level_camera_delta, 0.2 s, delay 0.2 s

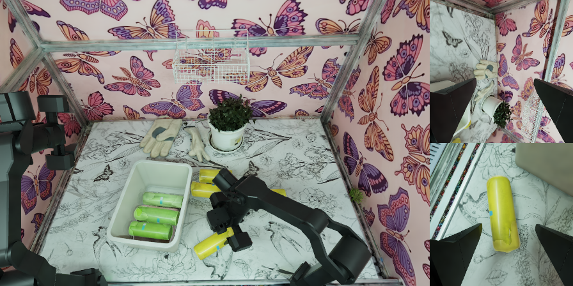R 10 801 293, -36 92 -15, -39 0 92, 77. L -400 508 472, 0 62 78, 2 -78 62, 86. Camera 883, -1 77 63, 100 1 0

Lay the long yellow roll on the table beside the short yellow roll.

R489521487504484491498 L500500500500500500500
